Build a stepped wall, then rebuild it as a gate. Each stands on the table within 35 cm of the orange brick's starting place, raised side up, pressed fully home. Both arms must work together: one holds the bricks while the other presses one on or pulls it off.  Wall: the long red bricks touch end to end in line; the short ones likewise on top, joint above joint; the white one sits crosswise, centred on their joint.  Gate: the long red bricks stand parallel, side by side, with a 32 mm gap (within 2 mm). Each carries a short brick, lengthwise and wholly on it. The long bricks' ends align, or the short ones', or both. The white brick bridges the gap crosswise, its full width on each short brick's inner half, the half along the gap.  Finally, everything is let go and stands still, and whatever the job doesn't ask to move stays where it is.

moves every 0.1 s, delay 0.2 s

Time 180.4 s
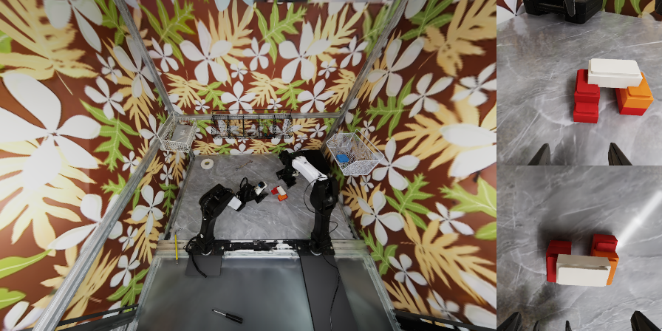C550 R553702375494600495550499413082 L525716370582535546549499413045

hold
hold
hold
hold
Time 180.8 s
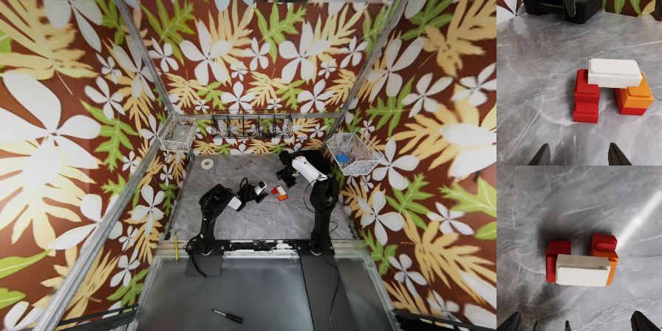C550 R553702375494600495550499414082 L525716370582535546549499413045

done
